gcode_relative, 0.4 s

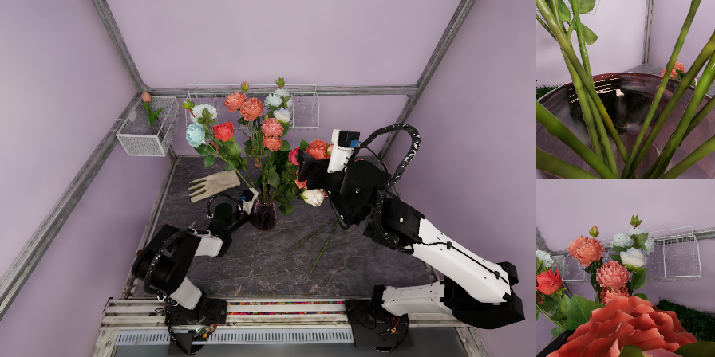R 273 -58 491, 95 29 -6, 27 -93 -25, 77. L 345 75 172, 66 -75 -6, -75 -66 1, 66. Camera -120 59 880, 63 0 -78, -1 -100 0

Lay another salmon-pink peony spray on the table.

T1 G91 G1 X0.1 Y0.3 Z0.3 A0.0 B-0.1 C0.0 S58.1
T2 G91 G1 X0.0 Y0.0 Z0.0 A0.0 B0.0 C0.0 S63.0
